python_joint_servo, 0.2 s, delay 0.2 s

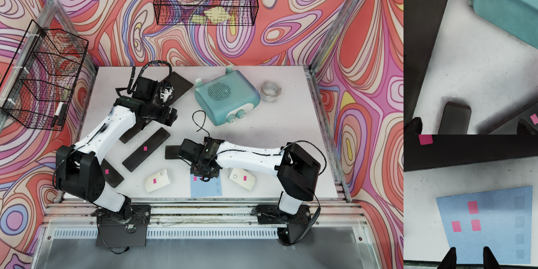R joints 66 100 69 -51 3 71, 150 3 72, 11 11 -99, -10 -99 -13, 25. L joints -21 89 71 -40 7 6, 364 149 162, 44 -30 -84, -47 -88 6, 86. Camera -142 -2 945, 46 1 -89, 0 -100 -1
right.servo_j([1.151, 1.742, 1.205, -0.889, 0.055, 1.243])
right.gripper.move(0.025)
left.servo_j([-0.362, 1.561, 1.238, -0.693, 0.126, 0.107])
left.gripper.move(0.086)

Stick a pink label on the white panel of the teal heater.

right.servo_j([1.078, 1.941, 1.347, -0.983, -0.006, 1.016])
right.gripper.move(0.024)
left.servo_j([-0.353, 1.557, 1.265, -0.710, 0.121, 0.108])
